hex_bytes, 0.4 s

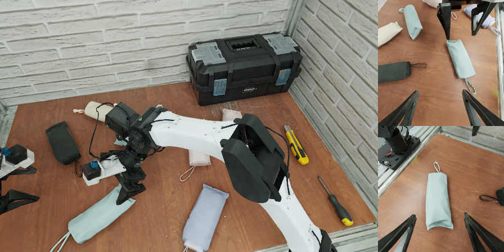R -204 605 276, -55 72 -41, -62 -2 79, 91. L -393 559 262, 58 77 27, 44 -1 -90, 81. Camera 701, 0 78 63, 100 0 0

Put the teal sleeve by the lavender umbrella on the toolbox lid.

83581D84C8427F17B80C87FD7FA8018077FE805242
